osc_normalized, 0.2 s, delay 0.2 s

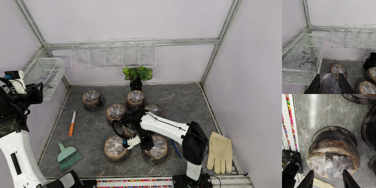R 163 -78 129, -11 -18 -98, 98 17 -14, 50. L 329 403 448, 98 1 -21, 1 -100 2, 32. Camera -135 -46 893, 66 -1 -76, -5 -100 -2

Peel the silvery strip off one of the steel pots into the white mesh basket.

[0.000, 0.000, 0.000, 0.000, 0.000, 0.000, -0.08, 0.125, 0.112, 0.076, 0.008, -0.022, 0.007, 1.00]
